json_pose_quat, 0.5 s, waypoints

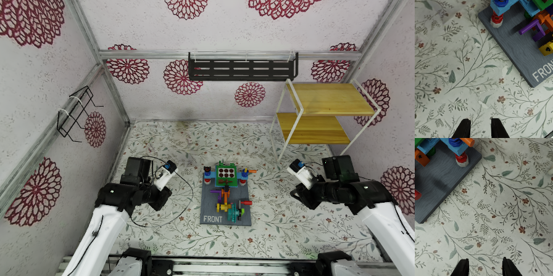R 228 -229 187, 41 32 -86, 62 -78 1, 34. L 219 232 186, 42 -32 -85, -61 -79 0, 18. Camera -74 76 833, 65 2 -76, 2 -100 -1
{"right": {"position": [0.228, -0.229, 0.187], "rotation": [0.085, -0.909, -0.320, -0.255], "gripper": 0.034}, "left": {"position": [0.219, 0.232, 0.186], "rotation": [0.088, 0.910, -0.311, 0.260], "gripper": 0.018}}

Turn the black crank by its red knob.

{"done": true}
